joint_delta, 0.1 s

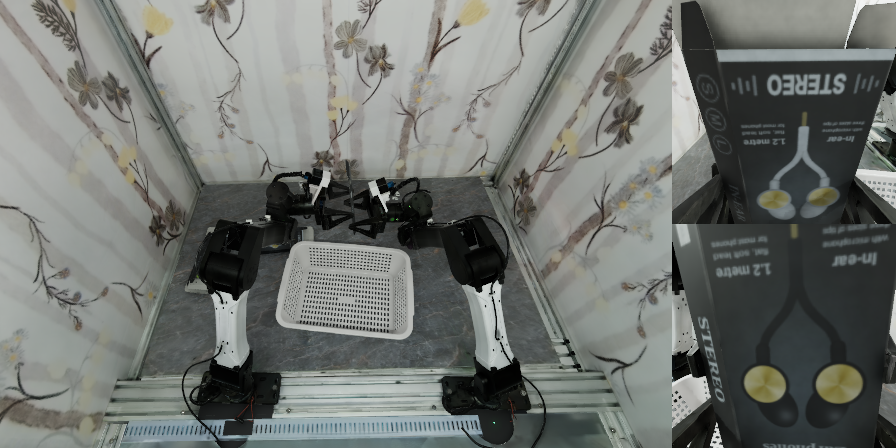R joints 20 133 81 79 -76 33, 411 27 200, -14 99 10, 98 15 -13, 95. L joints -13 120 72 70 74 -24, 414 35 244, 0 -100 8, -100 0 4, 89. Camera -155 44 883, 61 3 -79, 2 -100 -2

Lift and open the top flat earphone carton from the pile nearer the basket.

R500496498500501499500 L500499502501503500499
